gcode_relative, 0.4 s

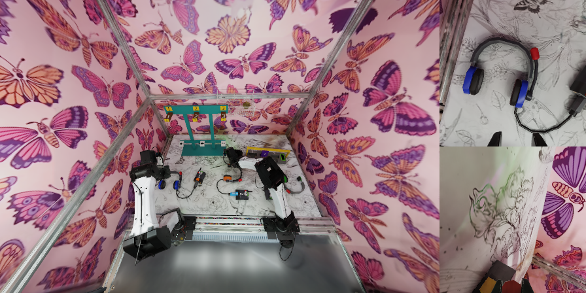R 495 -102 52, 80 -36 -48, 51 -2 86, 14. L 217 378 216, 41 11 -91, 27 -96 0, 23. Camera -107 35 872, 63 3 -78, 2 -100 -2

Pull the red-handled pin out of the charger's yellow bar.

T1 G91 G1 X-33.0 Y-14.8 Z17.7 A-1.9 B12.2 C2.2 S0.0
T2 G91 G1 X0.0 Y0.0 Z0.0 A0.0 B0.0 C0.0 S24.0
